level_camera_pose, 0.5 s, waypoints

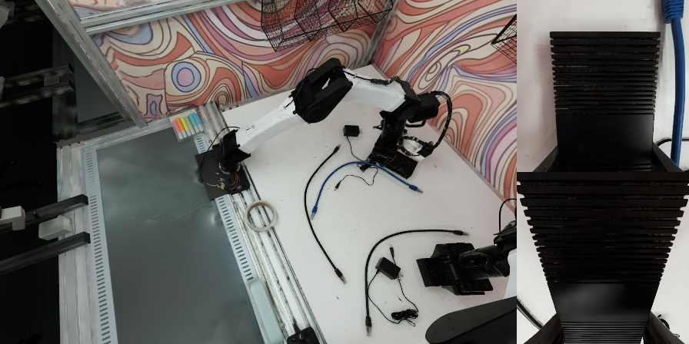R 464 661 64, -5 100 -3, 3 -3 -100, 67. L 433 693 431, 24 95 -19, -59 -2 -81, 67. Camera 710, 0 88 47, 100 0 0
R616665266495600497503497400067 L608673358524595481441498419067

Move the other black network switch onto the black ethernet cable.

R617658266498600499503499400055 L609658358525595481441499419055
